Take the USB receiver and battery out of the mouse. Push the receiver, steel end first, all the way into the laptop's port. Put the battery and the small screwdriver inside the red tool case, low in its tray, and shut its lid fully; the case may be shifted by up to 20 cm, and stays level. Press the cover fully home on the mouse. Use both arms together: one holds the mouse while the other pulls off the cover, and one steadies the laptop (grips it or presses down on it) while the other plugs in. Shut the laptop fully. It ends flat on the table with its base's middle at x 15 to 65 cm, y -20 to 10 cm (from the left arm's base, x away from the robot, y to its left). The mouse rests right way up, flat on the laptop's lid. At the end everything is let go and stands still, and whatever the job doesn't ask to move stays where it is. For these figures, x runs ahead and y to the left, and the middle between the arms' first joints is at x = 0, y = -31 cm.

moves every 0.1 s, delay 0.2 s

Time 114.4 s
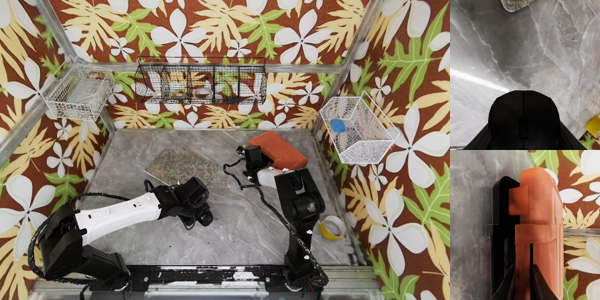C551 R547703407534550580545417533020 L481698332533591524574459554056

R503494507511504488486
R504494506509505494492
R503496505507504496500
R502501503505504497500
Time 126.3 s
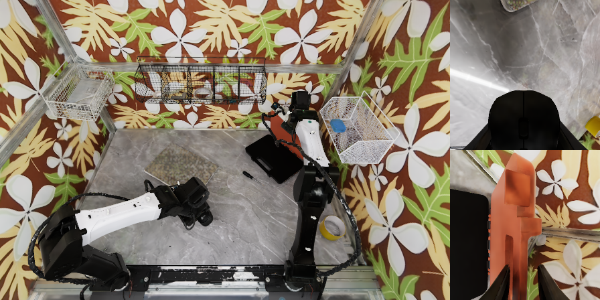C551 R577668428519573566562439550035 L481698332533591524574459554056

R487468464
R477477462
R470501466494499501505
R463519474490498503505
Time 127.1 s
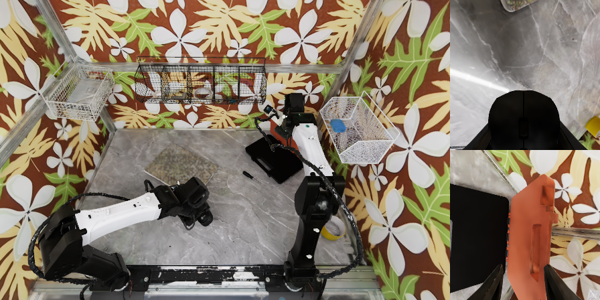C551 R566662415515574565560441554044 L481698332533591524574459554056

R476544484482499504500
R475544483482499504500
R473538480482499505500
R469539479481498505500
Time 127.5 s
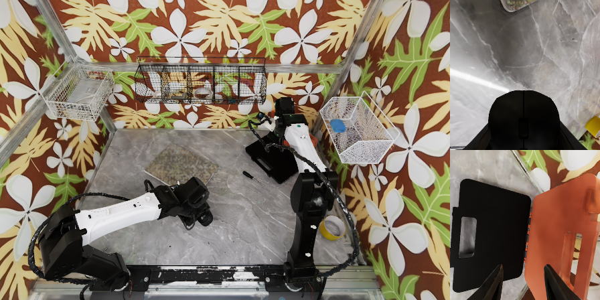C551 R559672412511583555561450562044 L481698332533591524574459554056

R474534481484498504500
R474536477482498504500
R474537474481499504500
R470541471479499504500
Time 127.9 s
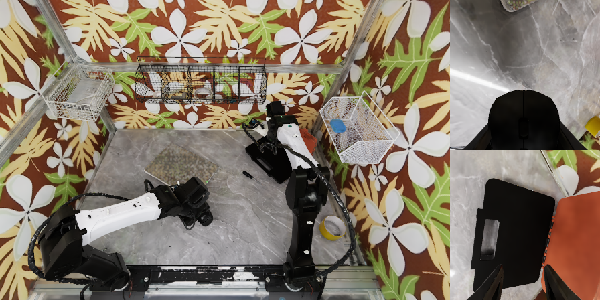C551 R552681410507589545560460569044 L481698332533591524574459554056

R475535474482499503500
R475534471481499503500
R476532469480500502500
R474534467479500502500
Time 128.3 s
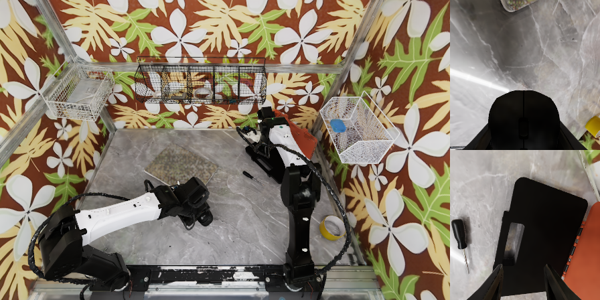C551 R545690405504594533560471575044 L481698332533591524574459554056

R478530469481500501500
R481527468482500501500
R485521471484500501500
R486519473485500501500
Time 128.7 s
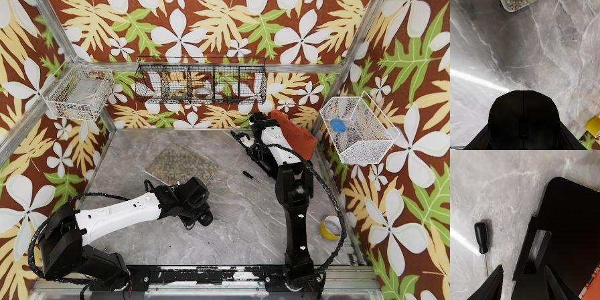C551 R538698400503598520559482579044 L481698332533591524574459554056

R487519474485500500500
R488517475486500500500
R490515476487500500500
R491513477488500500500
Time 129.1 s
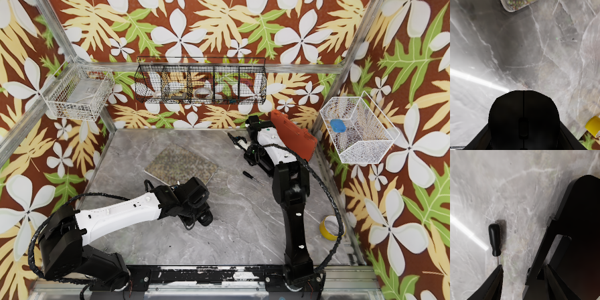C551 R535702397502599513559489580044 L481698332533591524574459554056

R492512478489501500500
R492512478489500500500
R492513478488500500500
R493512479489500499500
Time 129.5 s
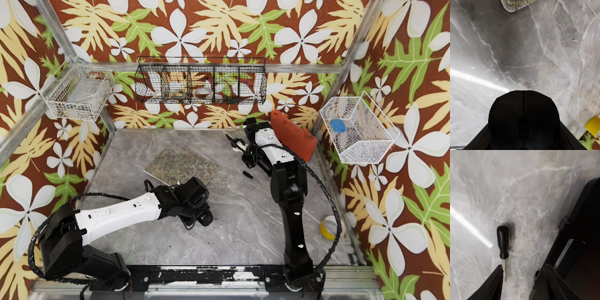C551 R533705395501600509558492581044 L481698332533591524574459554056

R495511480490500499500
R496508481491501499500
R497506482491501499500
R498506482491501499500
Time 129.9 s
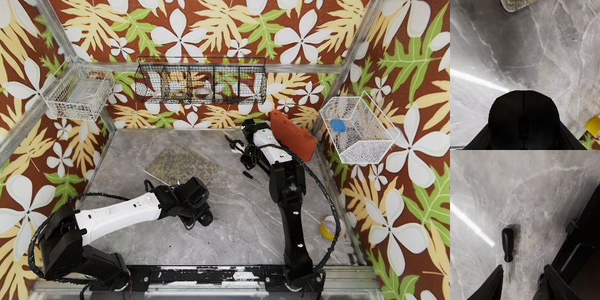C551 R532706394501600506558494581044 L481698332533591524574459554056

R498506482492500499500
R498506484493500499500
R499505488494500499500
R500505491496500500500
